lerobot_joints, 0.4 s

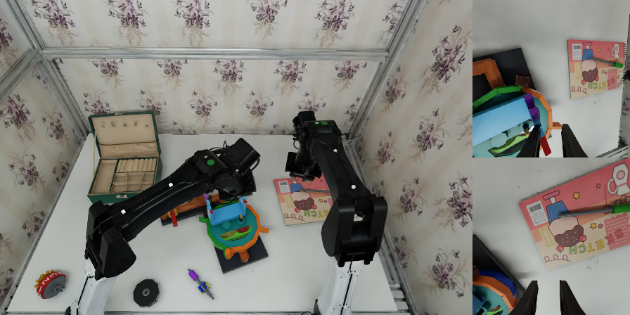R joints 5 113 109 -78 3 19, 402 -273 165, 16 -3 -99, -24 -97 -1, 22. L joints -51 124 124 -61 -4 -57, 342 -99 184, 37 -33 -87, 5 -93 37, 21. Camera -113 -62 867, 65 -1 -76, 0 -100 2
{"right_j1.pos": 4.7, "right_j2.pos": 113.0, "right_j3.pos": 108.8, "right_j4.pos": -77.8, "right_j5.pos": 3.5, "right_j6.pos": 19.4, "right_grip.pos": 24, "left_j1.pos": -51.2, "left_j2.pos": 123.8, "left_j3.pos": 123.8, "left_j4.pos": -60.6, "left_j5.pos": -4.4, "left_j6.pos": -57.1, "left_grip.pos": 23}

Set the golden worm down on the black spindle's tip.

{"right_j1.pos": 4.7, "right_j2.pos": 113.0, "right_j3.pos": 108.8, "right_j4.pos": -77.8, "right_j5.pos": 3.5, "right_j6.pos": 19.4, "right_grip.pos": 25, "left_j1.pos": -46.9, "left_j2.pos": 127.2, "left_j3.pos": 133.9, "left_j4.pos": -66.5, "left_j5.pos": -7.7, "left_j6.pos": -41.9, "left_grip.pos": 50}
